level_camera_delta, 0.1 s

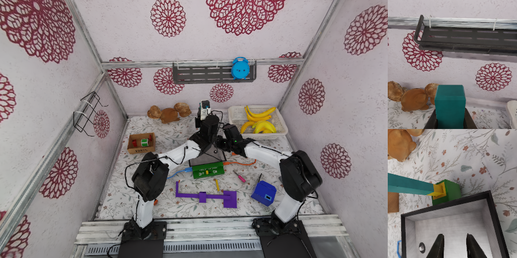R 113 763 531, -45 71 55, 83 55 -4, 25. L 33 563 600, -18 2 98, 98 -1 18, 24. Camera 881, -1 77 64, 100 2 0

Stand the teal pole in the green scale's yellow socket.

R500500500500500500501 L504517503499500501496
